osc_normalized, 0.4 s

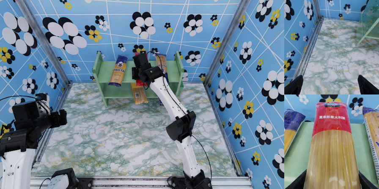R 529 -56 314, 80 6 -60, 7 -100 -1, 76. L 243 355 304, 75 16 -65, 20 -98 0, 92. Camera -115 -54 886, 64 0 -77, 0 -100 0

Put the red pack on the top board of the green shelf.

[-0.015, -0.001, -0.161, -0.021, 0.062, 0.011, 0.22, 0.000, -0.001, 0.000, 0.005, -0.003, 0.000, -1.00]
